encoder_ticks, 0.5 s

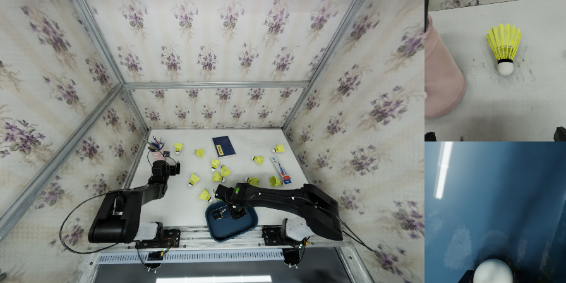R joints 63 95 55 -52 0 -47, 115 -69 26, 0 -3 -100, 94 35 -1, 28. L joints -2 85 24 34 -2 5, 380 300 78, 88 2 -47, -2 -100 -9, 89. Camera -58 53 791, 65 -2 -76, -2 -100 1
2768,3127,2674,1454,2050,1519,28,2024,3019,2318,2433,2021,2100,89

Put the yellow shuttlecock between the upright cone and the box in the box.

2769,3122,2669,1458,2046,1514,43,2024,3019,2318,2433,2021,2100,89
